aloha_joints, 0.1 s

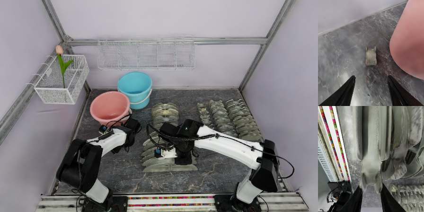R joints 60 98 88 -80 1 -32, 154 -41 152, 1 -1 -100, 100 2 1, 35. L joints -23 91 49 -42 -46 -82, 288 312 65, 32 63 -71, 89 -46 -1, 65. Camera -122 62 864, 64 -1 -77, -1 -100 0
[-0.400, 1.582, 0.848, -0.737, -0.797, -1.431, 0.71, 1.046, 1.702, 1.532, -1.402, 0.018, -0.554, 0.38]

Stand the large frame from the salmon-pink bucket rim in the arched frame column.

[-0.396, 1.576, 0.840, -0.719, -0.790, -1.425, 0.72, 1.047, 1.704, 1.528, -1.390, 0.015, -0.553, 0.00]
